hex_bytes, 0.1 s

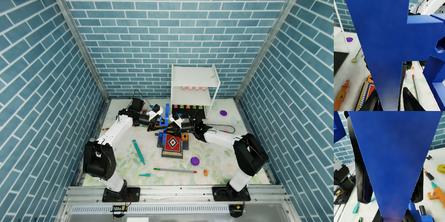R -5 688 417, -98 19 -3, 1 20 98, 22. L -10 641 425, 95 30 -7, -1 -18 -98, 35. Camera 892, 0 78 63, 100 0 0

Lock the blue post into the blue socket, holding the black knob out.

7FB8067FA800800800FFF8048017DF8008008009BB
